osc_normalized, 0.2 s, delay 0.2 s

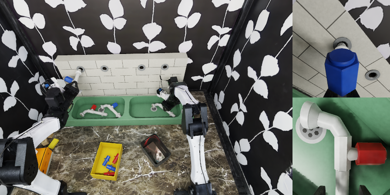R 511 -219 57, 19 18 -97, 67 -74 -1, 44. L 491 305 294, 100 -4 -7, 3 -67 74, 21. Camera -143 -71 889, 67 -1 -74, -1 -100 0

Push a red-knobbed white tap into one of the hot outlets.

[-0.008, 0.002, -0.033, 0.000, 0.004, 0.000, 0.07, 0.004, -0.002, -0.001, 0.000, 0.000, 0.000, 1.00]
